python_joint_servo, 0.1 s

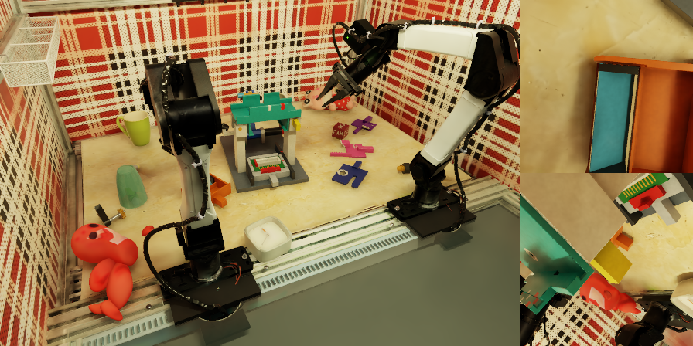R joints 16 73 69 -57 -42 76, 250 -115 246, 16 74 -65, -70 -38 -60, 17. L joints -2 83 59 -53 15 58, 291 254 117, 22 -28 -94, -87 -49 -6, 61. Camera -517 394 640, 75 -32 -58, -39 -92 0
right.servo_j([0.278, 1.278, 1.209, -1.002, -0.735, 1.324])
right.gripper.move(0.017)
left.servo_j([-0.026, 1.444, 1.038, -0.917, 0.266, 1.008])
left.gripper.move(0.061)

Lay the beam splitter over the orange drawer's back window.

right.gripper.move(0.016)
left.servo_j([-0.031, 1.517, 1.067, -0.951, 0.242, 1.066])
left.gripper.move(0.062)
